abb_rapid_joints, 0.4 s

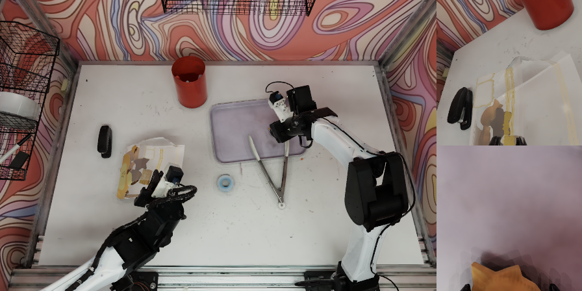R joints 14 122 86 -32 -6 -14, 467 -167 21, 34 21 -92, 48 -87 -2, 54. L joints -47 57 23 0 -51 8, 273 197 147, 92 14 -35, -8 -84 -54, 13. Camera 34 34 906, 39 0 -92, 0 -100 0
T_ROB_R: MoveAbsJ [14.4,121.6,86.3,-32.0,-6.4,-13.7], vmax, fine, tool0;
T_ROB_R: g_MoveTo 54.1;
T_ROB_L: MoveAbsJ [-47.5,57.2,23.3,0.2,-51.5,7.5], vmax, fine, tool0;
T_ROB_L: g_MoveTo 12.7;

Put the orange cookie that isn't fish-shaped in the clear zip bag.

T_ROB_R: MoveAbsJ [14.5,118.3,89.2,-35.2,-6.4,-13.6], vmax, fine, tool0;
T_ROB_R: g_MoveTo 50.7;
T_ROB_L: MoveAbsJ [-47.5,57.2,23.3,0.3,-51.5,7.6], vmax, fine, tool0;
T_ROB_L: g_MoveTo 0.0;
